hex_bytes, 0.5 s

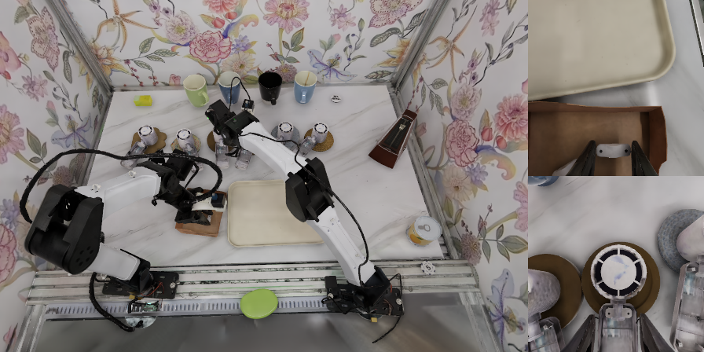R -56 801 605, 14 82 56, 97 0 -24, 39. L -166 839 342, 50 86 -14, -12 -9 -99, 27. Camera 878, 0 87 50, 100 0 0

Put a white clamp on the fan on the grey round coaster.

69183864CA487464B49537ED553685A5F7E543DFFF
